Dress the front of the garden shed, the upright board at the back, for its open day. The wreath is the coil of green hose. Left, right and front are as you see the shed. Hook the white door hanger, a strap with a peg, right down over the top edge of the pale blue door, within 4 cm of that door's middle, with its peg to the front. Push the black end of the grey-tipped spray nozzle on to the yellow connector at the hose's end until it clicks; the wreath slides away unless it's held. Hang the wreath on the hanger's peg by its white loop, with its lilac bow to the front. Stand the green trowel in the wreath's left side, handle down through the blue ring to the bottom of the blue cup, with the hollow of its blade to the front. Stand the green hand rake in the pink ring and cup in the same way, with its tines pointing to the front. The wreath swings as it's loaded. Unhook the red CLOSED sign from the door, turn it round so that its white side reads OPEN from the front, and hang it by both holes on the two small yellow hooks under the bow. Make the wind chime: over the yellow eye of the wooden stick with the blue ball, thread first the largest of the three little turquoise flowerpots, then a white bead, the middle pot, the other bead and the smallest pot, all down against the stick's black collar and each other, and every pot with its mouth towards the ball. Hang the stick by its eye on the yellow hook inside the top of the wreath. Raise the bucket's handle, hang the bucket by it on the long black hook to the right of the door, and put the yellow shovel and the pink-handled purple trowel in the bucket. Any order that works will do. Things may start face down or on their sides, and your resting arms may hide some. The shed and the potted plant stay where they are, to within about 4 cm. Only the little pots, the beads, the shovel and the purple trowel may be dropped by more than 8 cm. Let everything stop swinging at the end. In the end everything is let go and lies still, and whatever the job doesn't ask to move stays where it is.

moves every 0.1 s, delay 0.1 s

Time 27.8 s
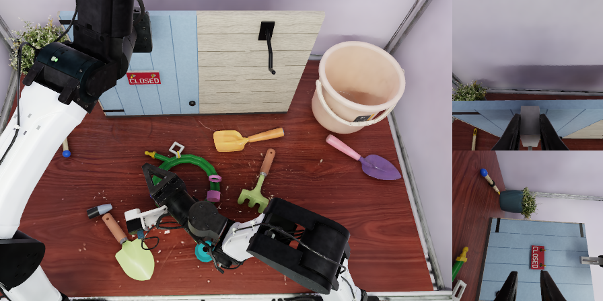C563 R465675330431498572497400495023 L461612381495540592600501505021

L499494502
L500500502
L500502501
L500503501
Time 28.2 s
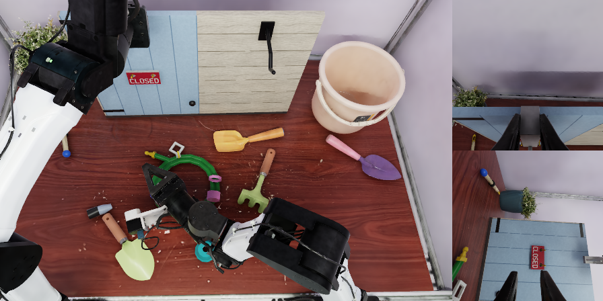C563 R465675330431498572497400495023 L460608381495536593600500505021

L501504500
L501503500
L501503500
L501503500
L500503500
L500503500
L501503500
L500503506
L499504512
L499504517
L500506520498499500490
L502509518
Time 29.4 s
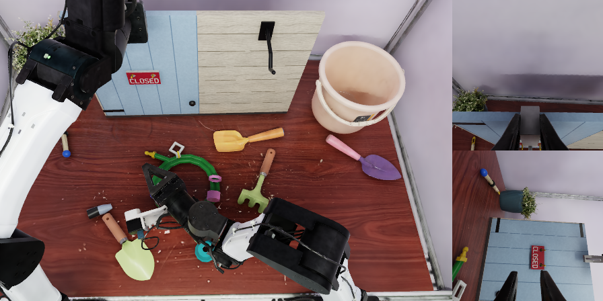C563 R465675330431498572497400495023 L459607384495535594600499506021

L503510514497500501490
L502509509
L501507506
L501506505
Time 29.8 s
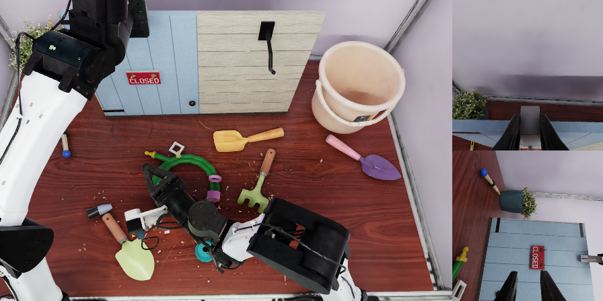C563 R465675330431498572497400495023 L459608387494536593600500507021

L502506505
L502509505
L502512505
L502512505
L502514505
L501511504
